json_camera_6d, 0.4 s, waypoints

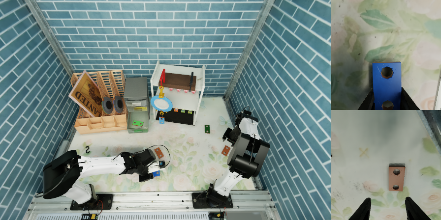R 377 196 898, -5 58 81, 79 52 -32, 51. L -77 358 833, 38 55 74, 20 74 -65, 34. Camera 894, 1 -64 -77
{"right": {"position": [0.377, 0.196, 0.898], "rotation": [0.606, -0.625, 0.491, 0.793, 0.517, -0.321], "gripper": 0.051}, "left": {"position": [-0.077, 0.358, 0.833], "rotation": [0.905, -0.391, -0.169, 0.197, 0.736, -0.648], "gripper": 0.034}}

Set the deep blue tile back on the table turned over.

{"right": {"position": [0.389, 0.208, 0.901], "rotation": [0.608, -0.607, 0.512, 0.794, 0.469, -0.387], "gripper": 0.051}, "left": {"position": [-0.084, 0.363, 0.839], "rotation": [0.917, -0.369, -0.148, 0.198, 0.746, -0.636], "gripper": 0.028}}
